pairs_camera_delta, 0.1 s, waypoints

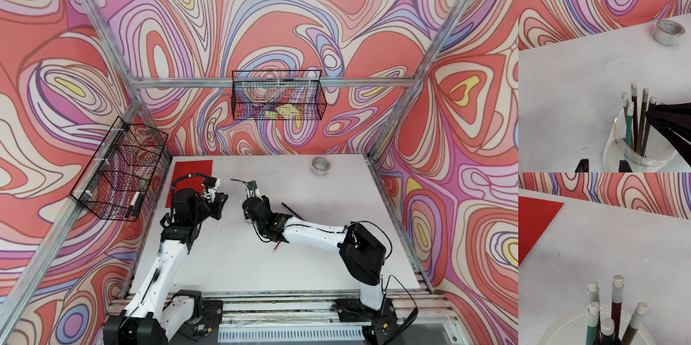R -31 101 866, -27 -41 87, 95 -25 18, 6. L -133 89 795, 49 -35 80, 87 30 -40, 16. Camera 904, -1 -62 -78

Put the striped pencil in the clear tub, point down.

R: position x=+0 y=-2 z=-2 rotation rx=-0.3 ry=-0.3 rz=+0.1 grip=-6 | L: position x=+1 y=+0 z=+0 grip=-1
